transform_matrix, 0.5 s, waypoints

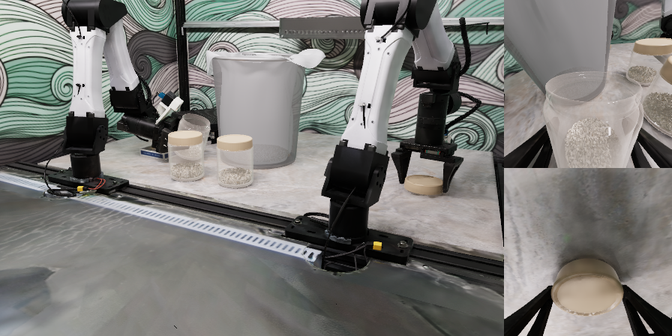R 321 -384 20, -2 -1 -100, -24 -97 1, 88. L 277 214 58, 30 -92 -24, -95 -29 -11, 85. Camera -626 -463 324, 84 45 -30, 47 -88 0
right matrix: 0.971 -0.239 -0.024 0.321 -0.239 -0.971 -0.010 -0.384 -0.021 0.015 -1.000 0.020; gripper: 0.088
left matrix: -0.034 -0.952 0.304 0.277 -0.259 -0.285 -0.923 0.214 0.965 -0.110 -0.237 0.058; gripper: 0.085

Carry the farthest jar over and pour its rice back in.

right matrix: 0.972 -0.234 -0.027 0.322 -0.234 -0.972 -0.007 -0.384 -0.025 0.013 -1.000 0.021; gripper: 0.047
left matrix: 0.048 -0.960 0.277 0.263 -0.136 -0.281 -0.950 0.207 0.990 0.008 -0.144 0.056; gripper: 0.044
